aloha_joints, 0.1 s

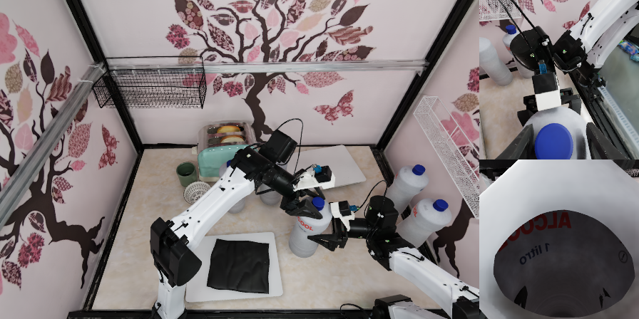R joints 9 63 24 22 -72 -15, 221 -107 226, 14 99 -8, 99 -14 -2, 77. L joints -44 109 117 -62 53 45, 217 -104 336, -30 -81 -50, -94 33 3, 54. Camera -128 87 918, 66 1 -75, -1 -100 -2
[-0.771, 1.895, 2.045, -1.076, 0.920, 0.778, 0.57, 0.155, 1.097, 0.420, 0.381, -1.264, -0.269, 0.81]

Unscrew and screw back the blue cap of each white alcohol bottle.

[-0.713, 1.831, 2.029, -1.099, 0.908, 0.759, 0.57, 0.155, 1.098, 0.398, 0.397, -1.238, -0.268, 0.39]
